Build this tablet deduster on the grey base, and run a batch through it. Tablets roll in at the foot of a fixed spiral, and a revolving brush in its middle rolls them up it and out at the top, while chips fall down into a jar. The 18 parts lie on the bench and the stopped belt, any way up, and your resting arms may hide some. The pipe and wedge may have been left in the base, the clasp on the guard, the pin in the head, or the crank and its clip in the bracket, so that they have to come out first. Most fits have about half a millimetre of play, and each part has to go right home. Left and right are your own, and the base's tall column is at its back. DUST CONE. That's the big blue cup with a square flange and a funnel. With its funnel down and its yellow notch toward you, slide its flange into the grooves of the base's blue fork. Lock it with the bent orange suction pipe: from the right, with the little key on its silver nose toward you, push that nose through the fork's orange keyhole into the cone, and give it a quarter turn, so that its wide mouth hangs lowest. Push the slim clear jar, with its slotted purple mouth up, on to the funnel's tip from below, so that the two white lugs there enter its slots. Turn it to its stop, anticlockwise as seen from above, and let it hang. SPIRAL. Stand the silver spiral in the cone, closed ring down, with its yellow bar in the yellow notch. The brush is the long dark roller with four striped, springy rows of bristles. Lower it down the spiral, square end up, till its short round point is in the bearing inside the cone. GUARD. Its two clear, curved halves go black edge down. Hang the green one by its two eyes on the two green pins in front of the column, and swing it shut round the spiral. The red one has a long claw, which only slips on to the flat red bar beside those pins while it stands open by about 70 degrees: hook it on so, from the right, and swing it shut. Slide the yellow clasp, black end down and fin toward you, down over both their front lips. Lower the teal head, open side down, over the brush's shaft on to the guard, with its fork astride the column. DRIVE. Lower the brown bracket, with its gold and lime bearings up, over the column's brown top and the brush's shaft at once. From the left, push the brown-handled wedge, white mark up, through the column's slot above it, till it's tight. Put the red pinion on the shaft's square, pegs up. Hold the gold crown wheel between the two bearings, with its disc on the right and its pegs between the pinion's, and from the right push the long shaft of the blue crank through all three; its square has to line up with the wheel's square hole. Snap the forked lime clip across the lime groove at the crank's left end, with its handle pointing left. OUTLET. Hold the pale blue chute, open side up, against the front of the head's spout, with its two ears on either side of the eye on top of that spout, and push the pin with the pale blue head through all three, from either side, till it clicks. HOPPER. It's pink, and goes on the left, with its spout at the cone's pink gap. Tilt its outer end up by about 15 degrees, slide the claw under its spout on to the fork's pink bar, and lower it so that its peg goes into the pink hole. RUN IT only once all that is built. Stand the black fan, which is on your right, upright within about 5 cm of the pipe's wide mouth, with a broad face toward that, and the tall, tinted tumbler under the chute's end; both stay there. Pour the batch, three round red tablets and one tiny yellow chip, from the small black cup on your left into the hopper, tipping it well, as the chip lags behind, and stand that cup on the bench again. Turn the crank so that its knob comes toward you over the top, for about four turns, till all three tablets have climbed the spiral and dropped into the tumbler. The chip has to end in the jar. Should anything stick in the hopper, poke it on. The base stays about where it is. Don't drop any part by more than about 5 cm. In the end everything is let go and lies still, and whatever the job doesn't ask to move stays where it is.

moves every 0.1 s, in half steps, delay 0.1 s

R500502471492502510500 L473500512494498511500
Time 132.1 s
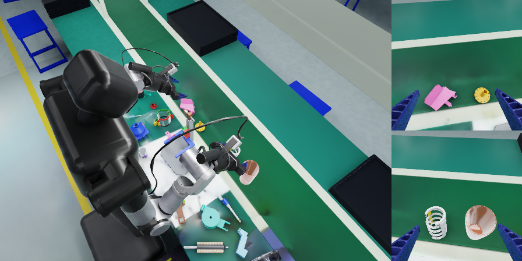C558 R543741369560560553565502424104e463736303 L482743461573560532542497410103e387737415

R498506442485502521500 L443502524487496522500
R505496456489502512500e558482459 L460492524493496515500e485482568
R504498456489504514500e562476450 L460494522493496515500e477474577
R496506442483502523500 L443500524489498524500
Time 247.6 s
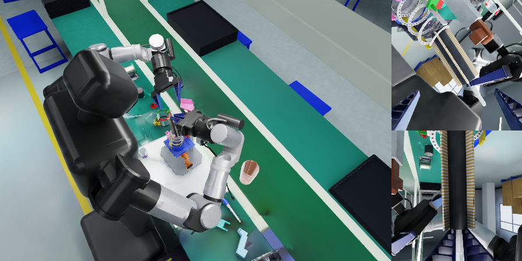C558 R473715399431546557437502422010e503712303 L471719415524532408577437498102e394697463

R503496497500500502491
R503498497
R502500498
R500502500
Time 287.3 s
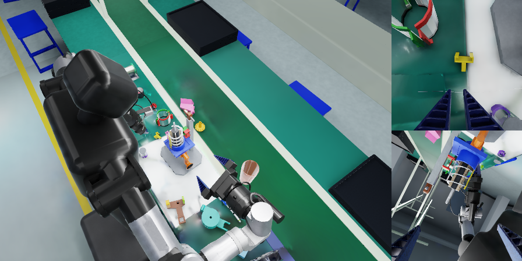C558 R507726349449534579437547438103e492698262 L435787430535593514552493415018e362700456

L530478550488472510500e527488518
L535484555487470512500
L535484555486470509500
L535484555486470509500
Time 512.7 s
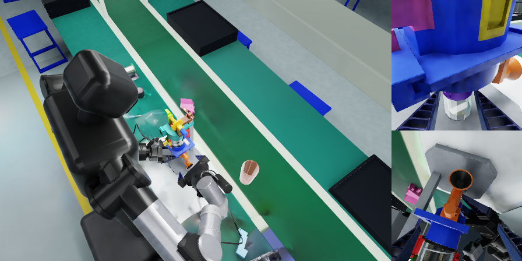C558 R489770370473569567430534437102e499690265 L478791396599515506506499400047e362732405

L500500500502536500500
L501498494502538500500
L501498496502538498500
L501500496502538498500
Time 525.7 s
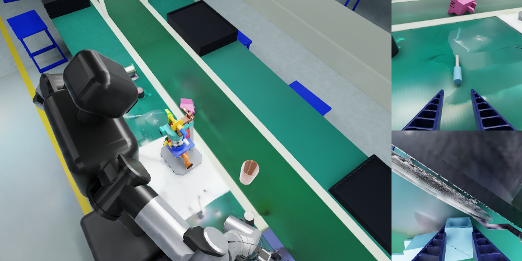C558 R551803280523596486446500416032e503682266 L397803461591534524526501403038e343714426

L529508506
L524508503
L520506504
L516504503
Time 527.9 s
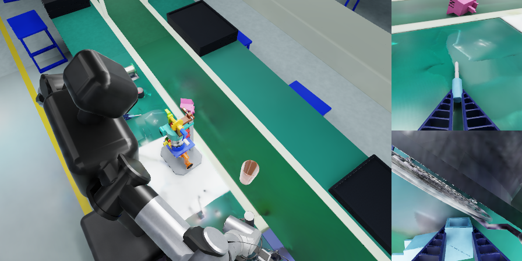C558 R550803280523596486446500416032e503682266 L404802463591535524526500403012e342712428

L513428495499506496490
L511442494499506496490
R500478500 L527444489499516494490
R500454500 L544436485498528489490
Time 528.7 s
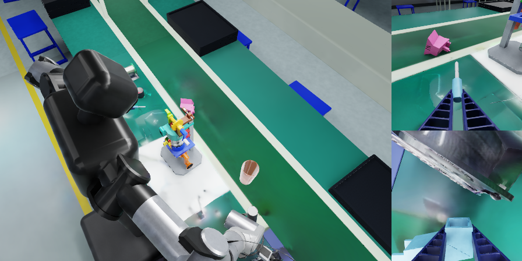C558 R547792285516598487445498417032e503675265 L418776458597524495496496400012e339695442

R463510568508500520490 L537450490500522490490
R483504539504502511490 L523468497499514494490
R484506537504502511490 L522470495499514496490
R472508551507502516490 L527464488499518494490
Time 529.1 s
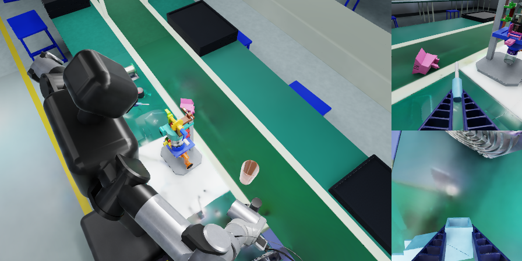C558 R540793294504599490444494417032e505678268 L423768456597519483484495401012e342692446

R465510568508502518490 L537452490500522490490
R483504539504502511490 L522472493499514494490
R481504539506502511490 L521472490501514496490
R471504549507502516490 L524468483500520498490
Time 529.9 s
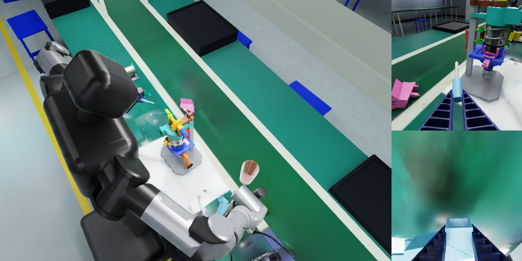C558 R525796317478598502444489418032e508687277 L435753450589513456456497410012e349685455

R461494549513504517490e505508515 L526470467502522502490
R454492549514506519490e504506511 L527472459503526505490
R460494540511506515490 L524474464503522503490
R457490536511506515490 L523474462505522505490
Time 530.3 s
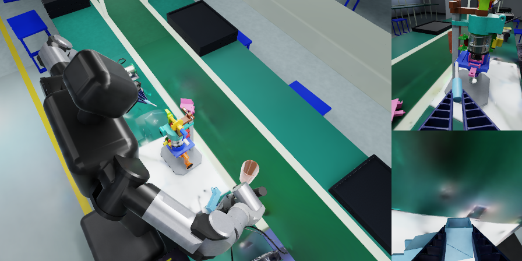C558 R516794327465593513441490420032e508689279 L440747442579517441441497420012e354680459

R448484540517508518490 L523474452505526507490
R456486533515506516490 L521474460503522503490
R455484529513506513490 L514476454505518503490
R448478534517510516490 L511472441505518503490
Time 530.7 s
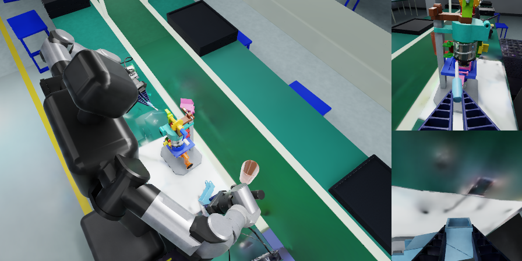C558 R507792334457587524438491422032e507690277 L444743434570522432431497428012e357676461

R454480525515508514490 L510470445504516501490e502480502
R457478519516508512490 L506474444504514499490
R452472522517510514490 L503472439504512499490
R451474520517510514490 L502470435504512499490
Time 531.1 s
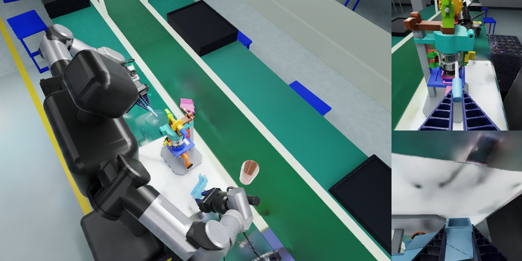C558 R497786339451579538434494425032e504691272 L445737422562524426424498435012e357672462

R446472523519510514490 L516480438504510499490
R442470524519510514490 L527488440502506498490
R451474520515508514490 L527490451
R452474522516508512490 L512494474
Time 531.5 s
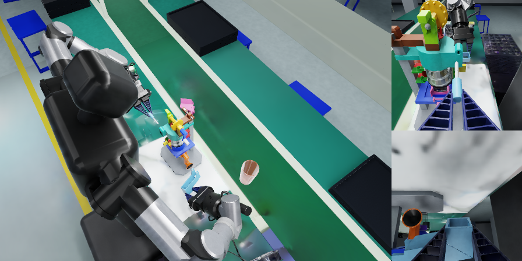C558 R486781344446567551429497430032e500691267 L449734411559525424421500439012e358670462

R447470527518510512490 L504498493
R450472522514508511490
R452470524512506511490
R447466529514506511490
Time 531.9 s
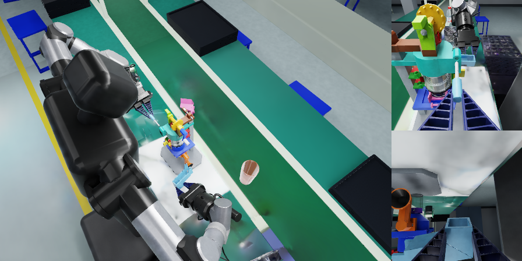C558 R477775349445557561425498434032e496692263 L450734410559525423421500439012e358671462

R447468529514504511490
R448470530512504511490
R447466536512504509490
R446466533512504509490
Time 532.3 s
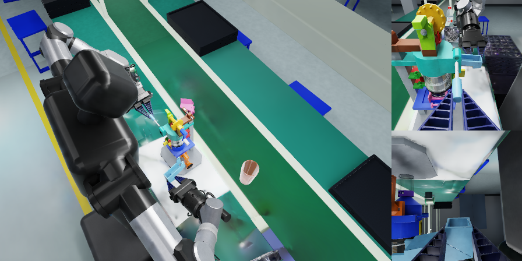C558 R465768356444546568422499437032e493694261 L450734410559525423421500439012e358671462

R446464533510502508490
R445464535510502508490e500504502
R443462537510500508490
R441464534509500506490
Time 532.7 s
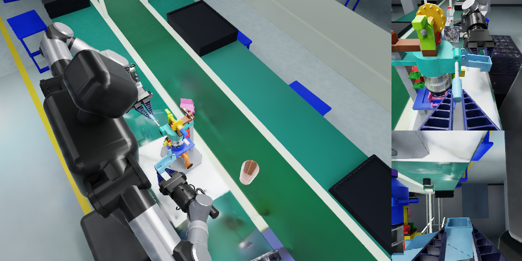C558 R454761363443539572421499438032e491695260 L450734410559525423421500439012e358671462

R442462539509500506490
R441462536508500508490
R464476523505500505490
R467478521505500503490
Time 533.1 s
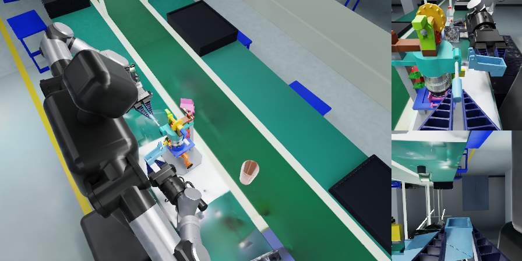C558 R445755369442533575421499439032e490698261 L450734410559525423421500439012e358671462

R463476529505500503490
R457470529507498506490
R466476523505500503490
R481486514
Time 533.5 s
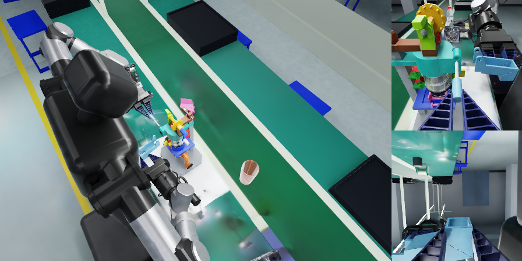C558 R438751374442529576421499439032e491701263 L450734410559525423421500439012e358671462

R497492514502498502490
R508494518
R513496517
R509496514502500500490
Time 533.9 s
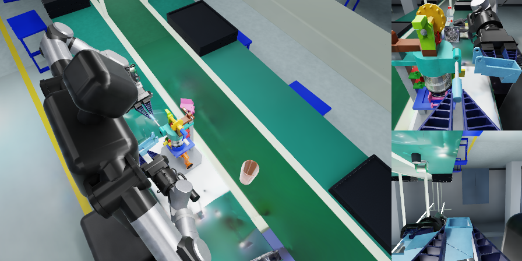C558 R439749377441528576421499439032e491702265 L450734410559525423421500439012e358671462

R508498512
R508498512
R508498510
R506496510
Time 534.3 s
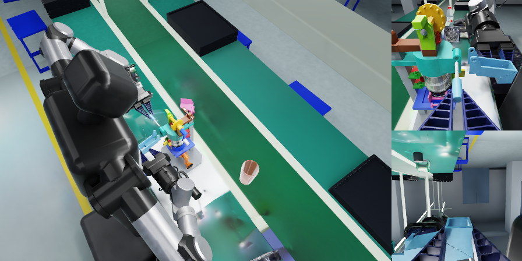C558 R441749379441528576421499439032e492702266 L450734410559525423421500439012e358671462

R506496510
R505498507
R501500504
hold
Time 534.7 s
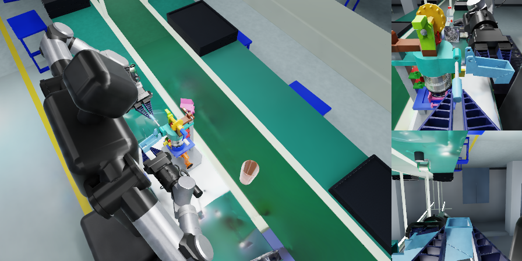C558 R442749380441528576421499439032e493703267 L450734410559525423421500439012e358671462

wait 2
R503500503502500502490
R507502506
R507502506
R505500503
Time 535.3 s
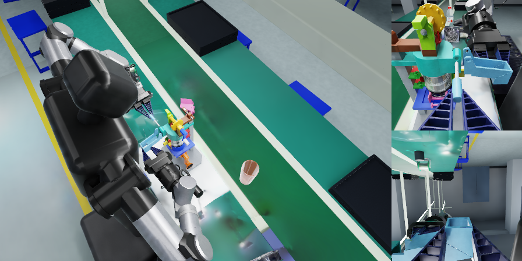C558 R442749381441527576421499439032e493703268 L450734410559525423421500439012e358671462

R505498503
R505498505
R505498505
R505498505
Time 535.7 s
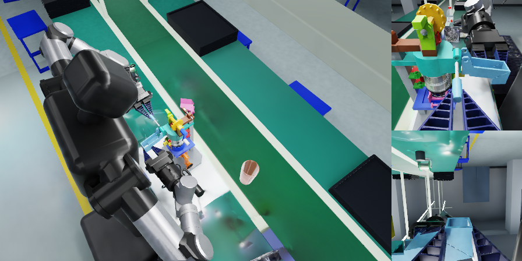C558 R443749381441527576421499439032e493704268 L450734410559525423421500439012e358671462

R505500503
R507498506
R507498506
R508498508
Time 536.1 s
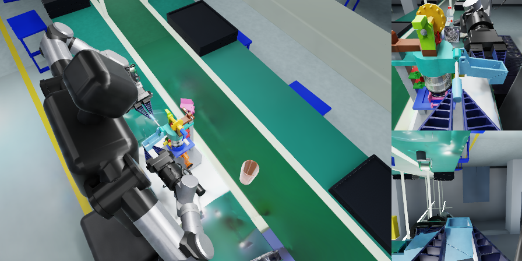C558 R445749382441527576421499439032e494704269 L450734410559525423421500439012e358671462

R507500506
R505500505
R505498503
R505498505
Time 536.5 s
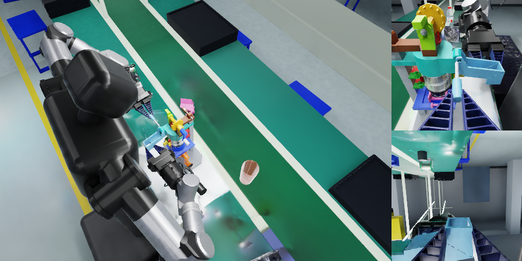C558 R446749383441527576421499439032e494704270 L450734410559525423421500439012e358671462

R507498506
R505498503
R503500503
hold
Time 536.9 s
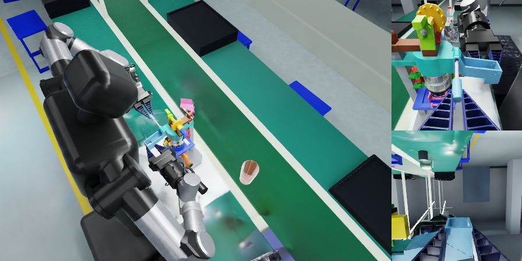C558 R446749384441527576421499439032e495704270 L450734410559525423421500439012e358671462

hold
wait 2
L500500500499502504490
L498500500499502506490
L500498498
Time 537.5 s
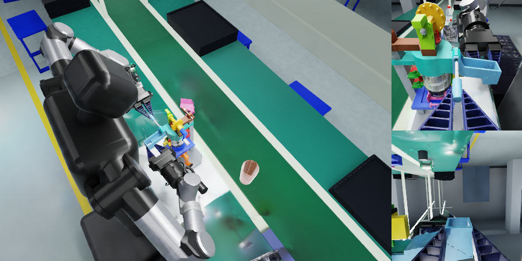C558 R446749384441527576421499439032e495704270 L450734410558526423420498439012e359671463

L501500496
L503500495
L503500495
L504498493
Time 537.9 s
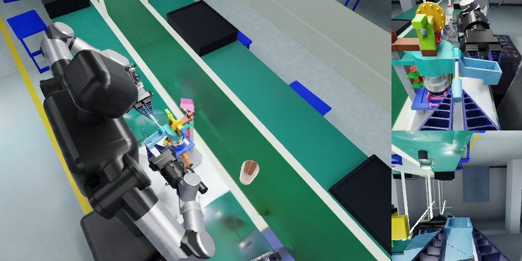C558 R446749384441526576421499439032e495704270 L451734409558526423421498439012e359671463

L504500493
L504500493
L504500493
L504498493
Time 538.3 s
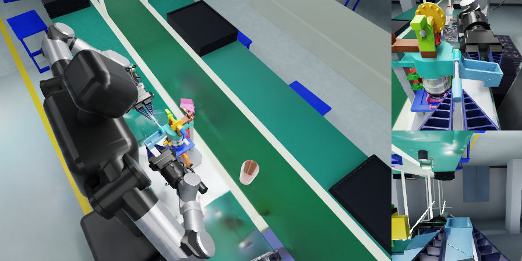C558 R446749384441526576421499439032e495704270 L451734408558526423420498439012e359672463

L502498492
L501500494
L503500495
L506500491
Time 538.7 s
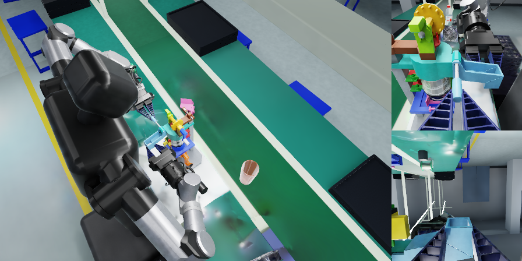C558 R446749384441526576421499439032e495704270 L452734407558526423420498439012e360672463

L506500489
L507500487
L504498491
L504498491
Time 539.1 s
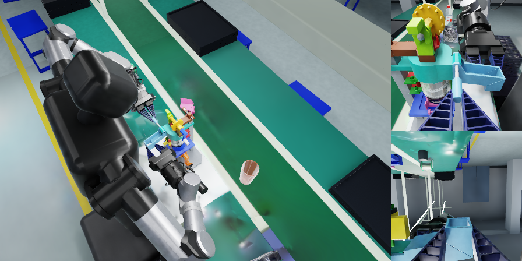C558 R446749384441526576421499439032e495704270 L453734406558526423421498439012e360673463

L506498489
L506498491
L504498491
L506498491
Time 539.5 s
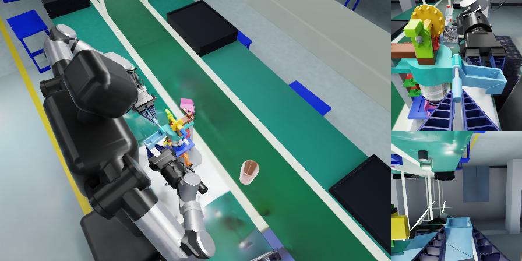C558 R446749384441526576421499439032e495704270 L454734404558526423420498439012e361674463

L506498489
L507498487
L506498489
L504498493
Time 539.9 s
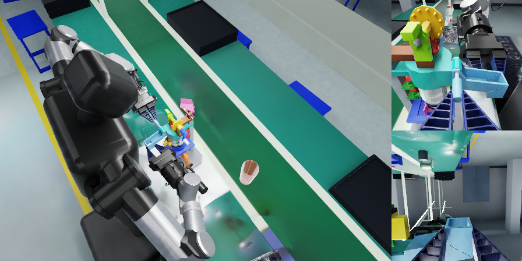C558 R446749384441526576421499439032e495704270 L456734403558526423420498439012e361675463

L504498493
L504498493
L504498493
L504498493
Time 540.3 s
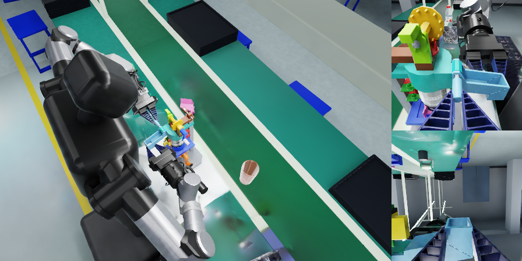C558 R447749384441526576421499439032e495704270 L456734402558527423420498440012e362676464

L506498491
L500500500
L500500500
hold
